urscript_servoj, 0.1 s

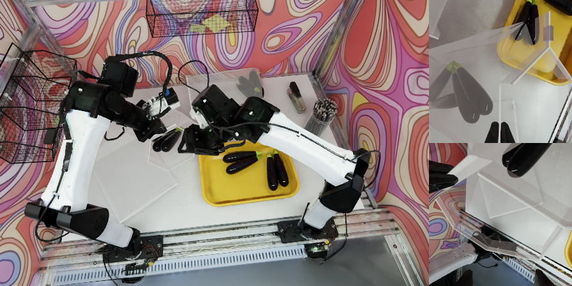R joints 55 96 107 -63 -18 54, 202 68 296, 9 66 -75, 14 -75 -64, 54. L joints -20 90 113 -91 21 42, 274 143 309, 20 -45 -87, -91 -42 1, 1. Camera -114 14 865, 50 -3 -86, -10 -99 -3
servoj([0.9534, 1.6759, 1.8656, -1.1013, -0.3092, 0.9422]) # right
rq_move(102) # right
servoj([-0.3545, 1.5781, 1.9677, -1.5853, 0.3619, 0.7282]) # left
rq_move(253) # left

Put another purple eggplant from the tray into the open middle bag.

servoj([0.9432, 1.5815, 1.7775, -0.9988, -0.3077, 0.7045]) # right
rq_move(100) # right
rq_move(255) # left
